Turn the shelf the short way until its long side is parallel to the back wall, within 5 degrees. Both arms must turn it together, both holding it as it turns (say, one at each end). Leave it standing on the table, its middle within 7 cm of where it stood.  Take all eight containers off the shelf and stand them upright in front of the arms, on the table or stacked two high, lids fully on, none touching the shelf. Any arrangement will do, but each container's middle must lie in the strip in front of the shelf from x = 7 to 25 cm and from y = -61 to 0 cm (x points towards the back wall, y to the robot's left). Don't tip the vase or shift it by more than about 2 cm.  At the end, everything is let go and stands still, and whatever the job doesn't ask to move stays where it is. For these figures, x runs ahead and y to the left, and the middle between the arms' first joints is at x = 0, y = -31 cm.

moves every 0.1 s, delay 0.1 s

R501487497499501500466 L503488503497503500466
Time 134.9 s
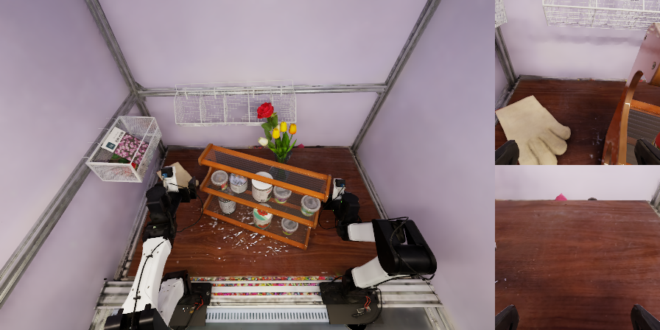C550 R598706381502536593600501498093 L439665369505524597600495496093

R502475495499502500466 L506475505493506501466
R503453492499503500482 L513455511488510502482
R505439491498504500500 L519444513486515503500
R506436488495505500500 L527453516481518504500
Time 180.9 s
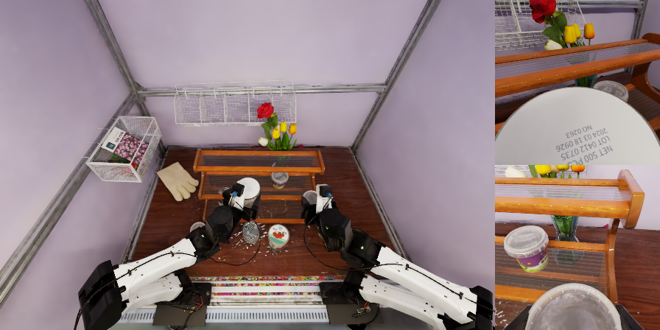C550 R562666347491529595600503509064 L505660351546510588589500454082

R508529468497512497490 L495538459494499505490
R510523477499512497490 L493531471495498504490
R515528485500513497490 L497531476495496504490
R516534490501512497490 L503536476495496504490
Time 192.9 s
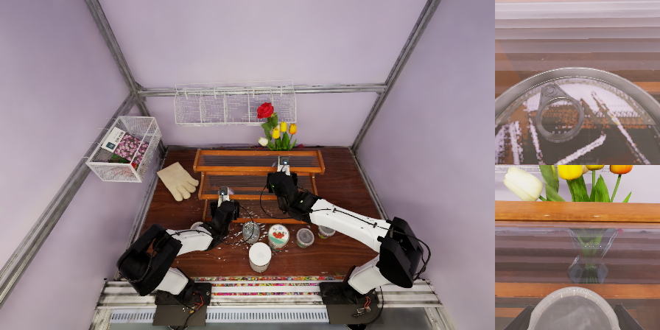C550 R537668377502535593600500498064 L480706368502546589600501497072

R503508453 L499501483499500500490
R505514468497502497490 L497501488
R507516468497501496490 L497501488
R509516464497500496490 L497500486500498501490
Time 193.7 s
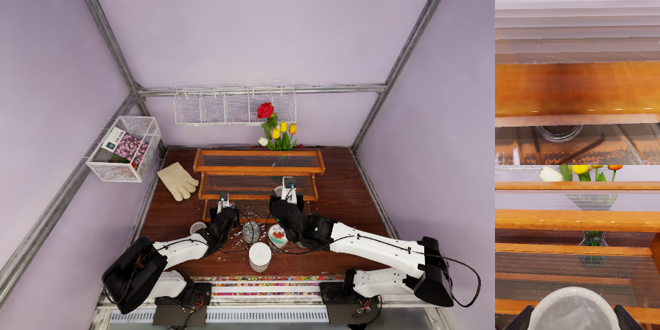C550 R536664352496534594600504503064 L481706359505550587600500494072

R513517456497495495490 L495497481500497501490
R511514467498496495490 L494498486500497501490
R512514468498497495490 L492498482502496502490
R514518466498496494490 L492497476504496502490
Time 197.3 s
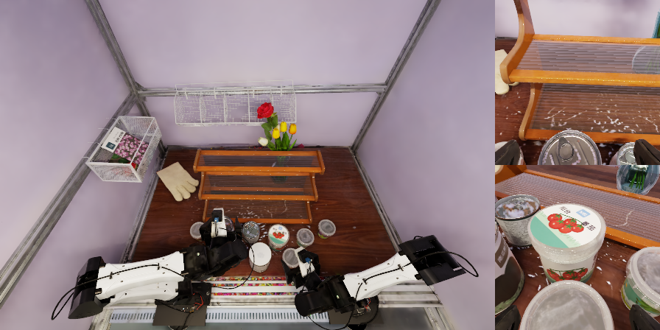C550 R545711310460538583590500543090 L481680333501535594600498499092

R510465491502503500500 L493497498498500504500
R514470499504504498500 L495497498499500503500
R515473504505504498500 L496496499
R511473505505503499500 L497496499
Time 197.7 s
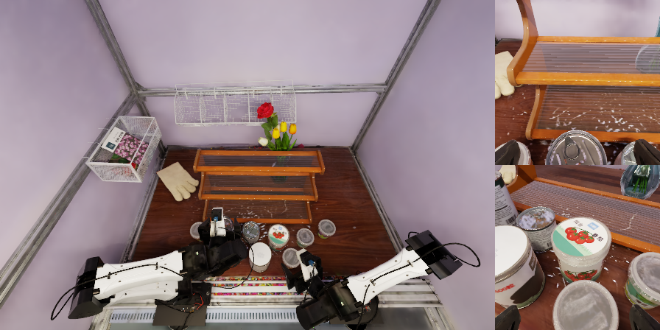C550 R544702305460540582590503543090 L480679333500536593600501500092

R507474504504502500500 L498496499
R505477503504501500500 L499497499
R503482503504501500500
R502483502504500501500
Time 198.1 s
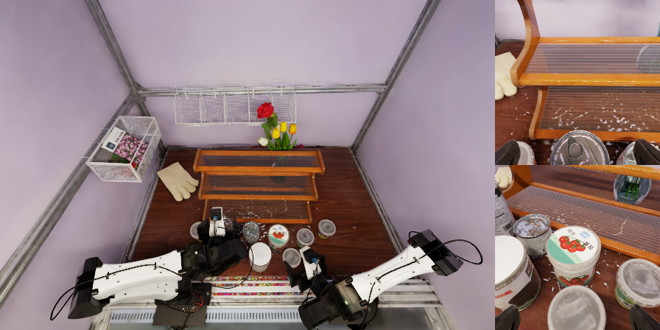C550 R546697306461540583591502542090 L479678333500537593600502500092

R501482502504500501500
R501480502504500502500
R500478501504500502500
R500481502504500501500
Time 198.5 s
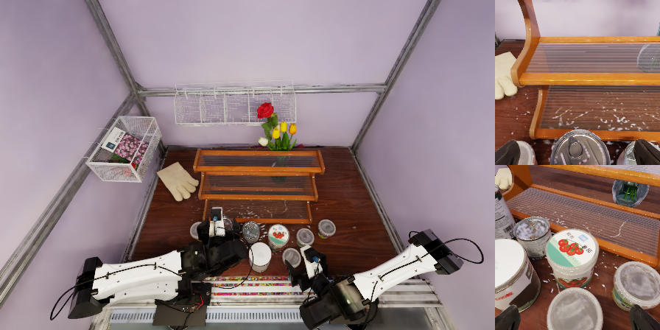C550 R547695306461540583591501542090 L479679333500537593600502500092

R500484502504500501500
R501487502504501501500
R501488502504501501500
R500488502504501501500
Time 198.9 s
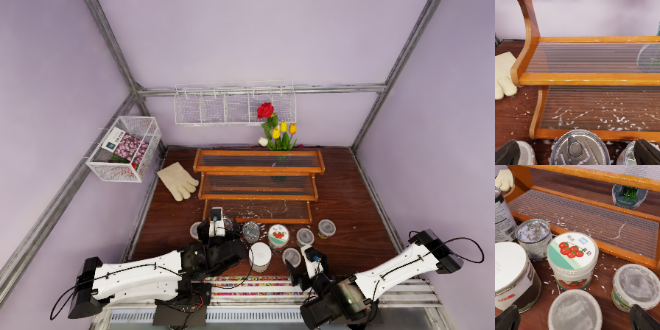C550 R547694306461540583591501542090 L479679333500537593600502500092

R500488502504500502500
R500490501503500502500
R500494501
R500496500
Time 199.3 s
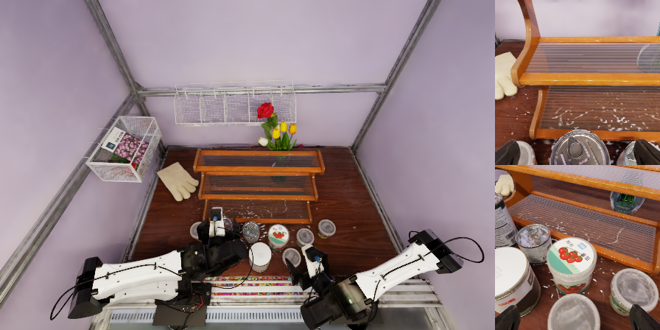C550 R547692306461538584591500541090 L479678333500537593600502500092

R500498500
hold
hold
hold
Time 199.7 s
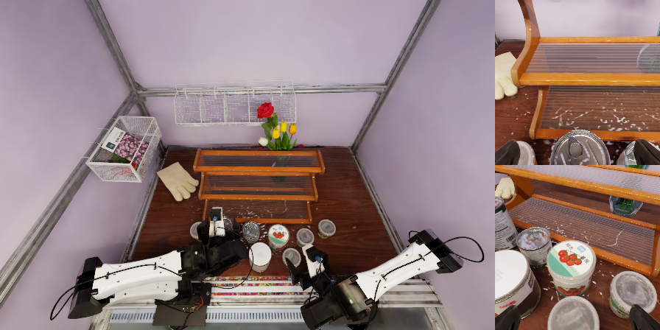C550 R547691306461537585591501541090 L479678333500537593600502500092

hold
hold
hold
hold
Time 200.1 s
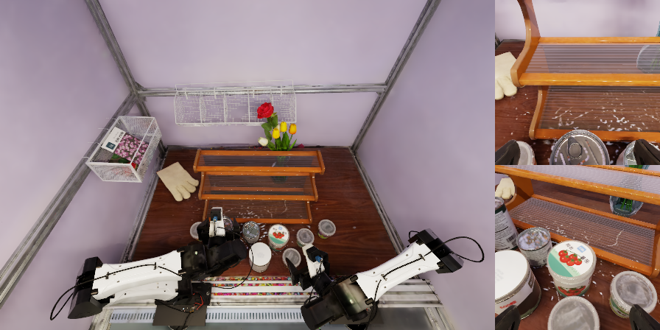C550 R547691306461537585591501541090 L479678333500537593600502500092

hold
hold
hold
hold
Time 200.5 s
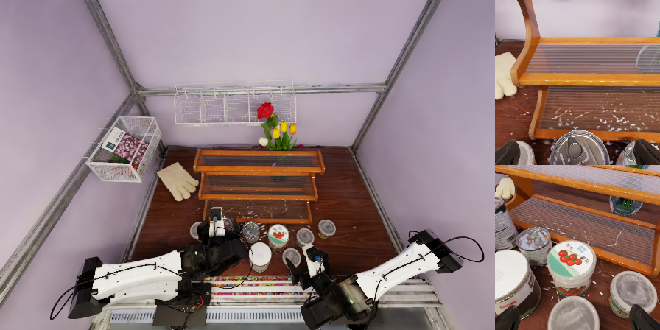C550 R547691306461537585591501541090 L479678333500537593600502500092

hold
hold
hold
hold
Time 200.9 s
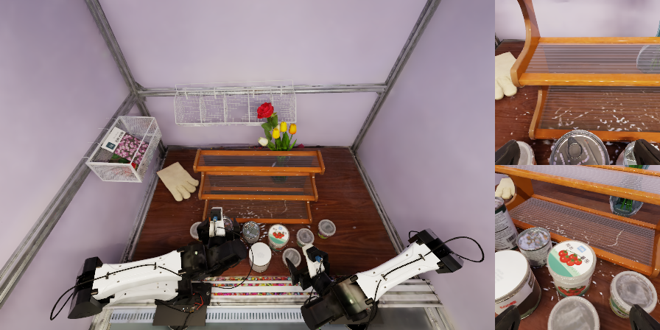C550 R547691306461537585591501541090 L479678333500537593600502500092

done
